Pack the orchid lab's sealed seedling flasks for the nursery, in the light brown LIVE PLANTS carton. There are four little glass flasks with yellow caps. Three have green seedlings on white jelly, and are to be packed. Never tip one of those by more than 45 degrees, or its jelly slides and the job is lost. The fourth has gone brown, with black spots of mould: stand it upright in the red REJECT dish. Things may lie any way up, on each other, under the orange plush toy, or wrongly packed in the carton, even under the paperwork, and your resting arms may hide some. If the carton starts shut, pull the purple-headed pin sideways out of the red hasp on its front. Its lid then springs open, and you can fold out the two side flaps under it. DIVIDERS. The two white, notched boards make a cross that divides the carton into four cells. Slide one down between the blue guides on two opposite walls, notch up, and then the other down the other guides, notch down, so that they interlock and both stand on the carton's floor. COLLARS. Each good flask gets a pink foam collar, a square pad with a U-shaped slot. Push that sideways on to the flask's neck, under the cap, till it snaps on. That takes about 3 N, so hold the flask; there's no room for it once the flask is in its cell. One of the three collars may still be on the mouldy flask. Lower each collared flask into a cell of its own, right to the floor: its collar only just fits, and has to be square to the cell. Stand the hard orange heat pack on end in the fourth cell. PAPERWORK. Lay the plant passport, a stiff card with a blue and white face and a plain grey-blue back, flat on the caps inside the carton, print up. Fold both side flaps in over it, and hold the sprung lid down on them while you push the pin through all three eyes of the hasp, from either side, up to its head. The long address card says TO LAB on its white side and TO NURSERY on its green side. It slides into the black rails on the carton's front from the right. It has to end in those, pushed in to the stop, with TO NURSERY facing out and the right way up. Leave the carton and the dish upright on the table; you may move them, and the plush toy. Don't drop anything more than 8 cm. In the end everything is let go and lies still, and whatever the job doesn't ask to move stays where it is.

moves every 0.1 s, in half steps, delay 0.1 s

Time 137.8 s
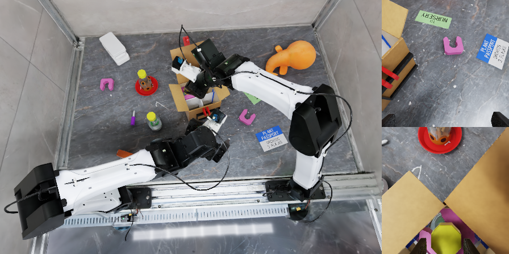C570 R502667351450583525547502588038 L515662308550568553578491438090

R551442512504514501500 L388454532473494516500
R530466504504508499500 L384466531473494516500
R518482497501506498500 L382476531471494516500
R512486499 L372500539466492518500
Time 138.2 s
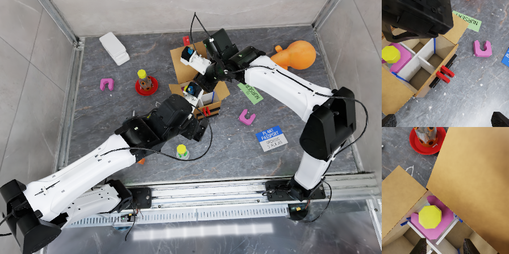C570 R506663351450583526549502587038 L499655319541574553585490448090

R511482501504506499500 L365514545464492519500
R509478504504506499500 L360524548461490517500
R507478504504506499500 L361526546461490515500
R505476505504504501500 L365518545462490513500
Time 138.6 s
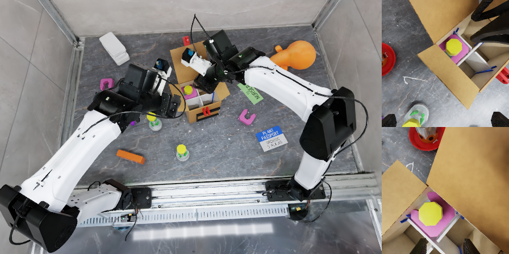C570 R507664351452584526550502586038 L475655333527585546593491464090

R504478505504504501500 L368508548465490510500
R502482506 L371512551469488509500
R500490506 L372518553471488508500
R497494505 L376546546469486509500
